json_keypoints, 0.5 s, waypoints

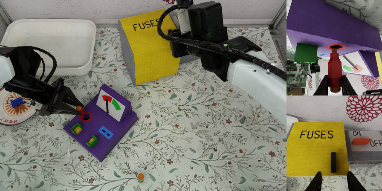R 482 -101 226, 78 25 -57, 31 -95 0, 39. L 301 196 119, -12 -72 -68, 99 -17 0, 21. Camera 15 5 708, 49 -1 -87, -1 -100 0
{"right": {"points": [388.3, -131.7, 295.2, 472.7, -73.2, 226.4, 491.1, -129.7, 226.6]}, "left": {"points": [315.3, 283.0, 200.3, 320.6, 193.0, 118.6, 280.7, 199.7, 118.6]}}

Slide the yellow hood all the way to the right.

{"right": {"points": [388.9, -132.4, 295.6, 472.7, -73.7, 226.1, 491.2, -130.4, 226.1]}, "left": {"points": [315.8, 281.9, 198.2, 311.8, 189.1, 121.6, 292.1, 192.2, 121.5]}}
